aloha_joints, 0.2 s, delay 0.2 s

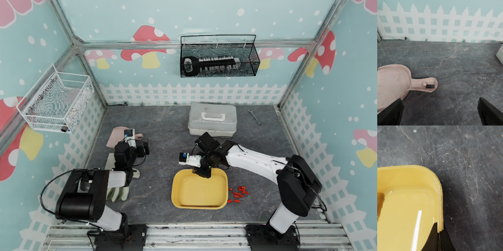R joints 45 98 67 -37 -18 -35, 239 6 96, 4 47 -88, 99 -12 -2, 3. L joints -3 88 22 47 1 -3, 393 287 111, 94 -5 -34, -3 -100 6, 89. Camera -117 39 879, 62 -1 -78, 0 -100 1
[-0.047, 1.537, 0.383, 0.818, 0.026, -0.054, 1.00, 0.793, 1.718, 1.173, -0.643, -0.321, -0.607, 0.03]

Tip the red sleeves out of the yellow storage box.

[-0.047, 1.537, 0.383, 0.818, 0.026, -0.054, 1.00, 0.789, 1.800, 0.990, -0.112, -0.580, -0.452, 0.00]
